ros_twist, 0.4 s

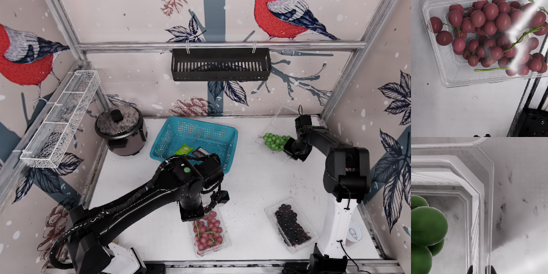R 470 -329 29, 26 1 -97, -61 -77 -17, 5. L 150 108 180, 1 0 -100, -98 -18 -1, 0. Camera -118 61 885, 64 0 -77, -1 -100 -1

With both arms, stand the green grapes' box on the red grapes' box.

right_twist: {linear: {x: -0.042, y: 0.012, z: 0.070}, angular: {x: 0.01, y: 0.10, z: -0.03}}
right_gripper: {position: 0.001}
left_twist: {linear: {x: 0.000, y: 0.000, z: 0.000}, angular: {x: 0.00, y: 0.00, z: 0.00}}
left_gripper: {position: 0.000}
